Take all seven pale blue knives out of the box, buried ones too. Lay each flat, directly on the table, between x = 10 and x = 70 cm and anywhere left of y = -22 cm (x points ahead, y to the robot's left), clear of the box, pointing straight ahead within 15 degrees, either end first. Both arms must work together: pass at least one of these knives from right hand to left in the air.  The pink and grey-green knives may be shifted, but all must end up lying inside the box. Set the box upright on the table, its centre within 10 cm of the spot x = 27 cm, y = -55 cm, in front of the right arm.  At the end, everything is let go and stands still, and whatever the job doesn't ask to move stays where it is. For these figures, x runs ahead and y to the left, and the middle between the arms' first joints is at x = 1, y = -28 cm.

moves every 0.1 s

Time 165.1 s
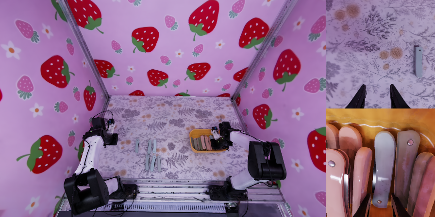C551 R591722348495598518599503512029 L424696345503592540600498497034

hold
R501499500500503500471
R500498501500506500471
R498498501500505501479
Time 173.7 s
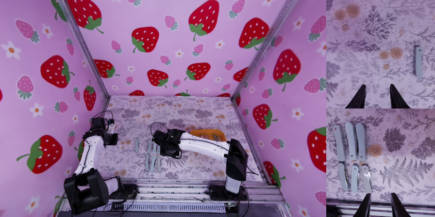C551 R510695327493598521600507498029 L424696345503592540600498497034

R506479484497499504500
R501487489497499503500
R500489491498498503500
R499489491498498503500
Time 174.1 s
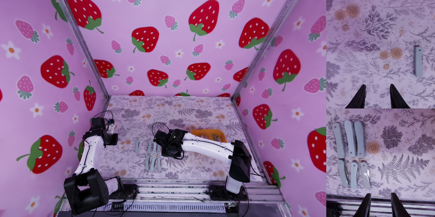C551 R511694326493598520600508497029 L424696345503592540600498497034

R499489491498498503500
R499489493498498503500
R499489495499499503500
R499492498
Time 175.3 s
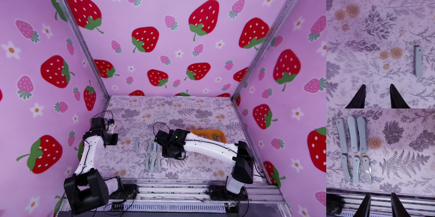C551 R511691324490598518599510498029 L424696345503592540600498497034

hold
hold
hold
hold
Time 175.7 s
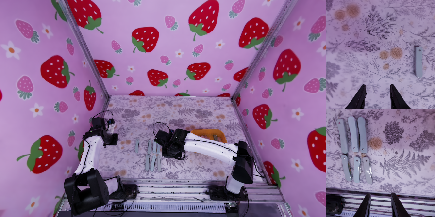C551 R511691324490598518599510499029 L424696345503592540600498497034

hold
hold
hold
hold
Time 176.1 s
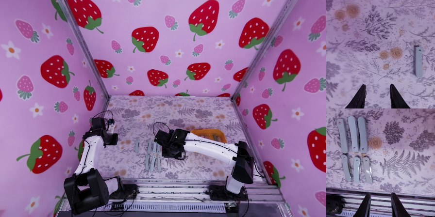C551 R511691324490598518599510499029 L424696345503592540600498497034

hold
hold
hold
hold
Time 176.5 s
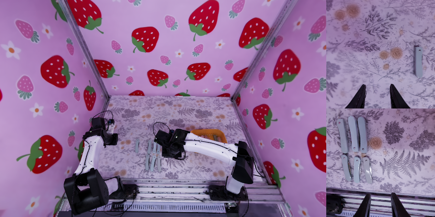C551 R511691324490598518599510499029 L424696345503592540600498497034

done
